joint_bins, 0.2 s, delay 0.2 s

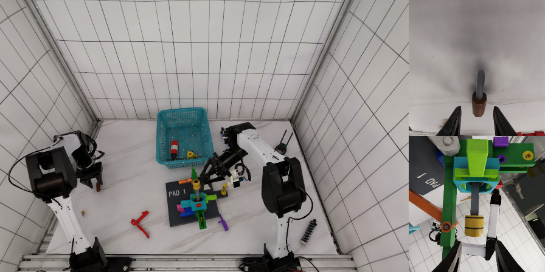R joints 19 111 93 -88 -60 104, 259 -64 198, -42 77 -48, -86 -16 49, 40. L joints 20 126 94 -75 0 -1, 323 421 28, -28 -10 -96, 35 -94 -1, 35. Camera -123 -60 886, 65 0 -76, 0 -100 0

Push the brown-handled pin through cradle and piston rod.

128 128 128 128 128 128 110 128 128 125 131 128 128 97
